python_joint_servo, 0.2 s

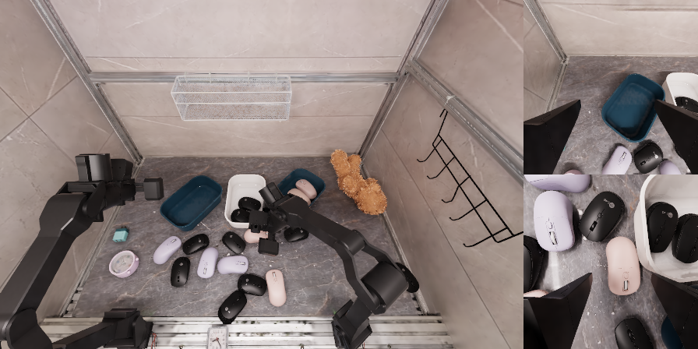R joints 33 98 67 -39 -13 -49, 293 -65 86, 15 37 -92, 99 -11 12, 69. L joints 0 71 73 -44 1 0, 356 305 283, 76 -1 -65, 0 -100 1, 86. Camera -48 -56 803, 65 -1 -76, -1 -100 0
right.servo_j([0.581, 1.707, 1.170, -0.687, -0.230, -0.857])
right.gripper.move(0.069)
left.servo_j([0.004, 1.234, 1.280, -0.759, 0.013, 0.001])
left.gripper.move(0.086)

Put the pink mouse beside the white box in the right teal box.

right.servo_j([0.579, 1.678, 1.125, -0.661, -0.232, -0.877])
